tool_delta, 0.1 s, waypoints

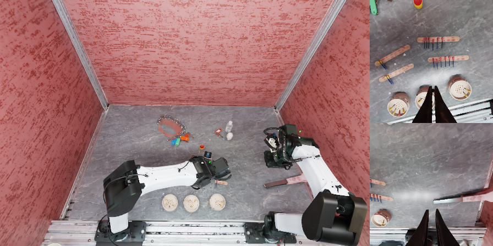R 394 746 377, 0 98 21, 100 0 -1, 13. L 87 779 312, 9 94 33, 96 0 -27, 4. Camera 882, 1 77 63, 100 -1 0

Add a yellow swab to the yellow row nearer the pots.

R500500500499499500501 L500427500503466479496
